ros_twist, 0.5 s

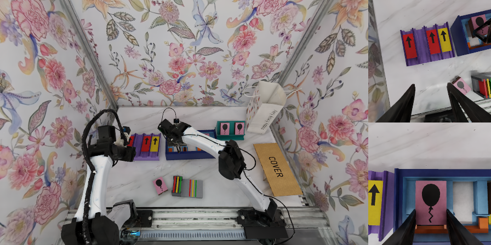R 380 94 92, 46 2 -89, 5 -100 1, 54. L 252 326 191, 48 -8 -87, -17 -98 0, 62. Camera -135 57 881, 64 0 -77, -1 -100 0

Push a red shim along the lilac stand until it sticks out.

right_twist: {linear: {x: -0.177, y: -0.086, z: 0.031}, angular: {x: -0.10, y: 0.13, z: 1.02}}
right_gripper: {position: 0.041}
left_twist: {linear: {x: 0.000, y: 0.000, z: 0.000}, angular: {x: 0.00, y: 0.00, z: 0.00}}
left_gripper: {position: 0.063}
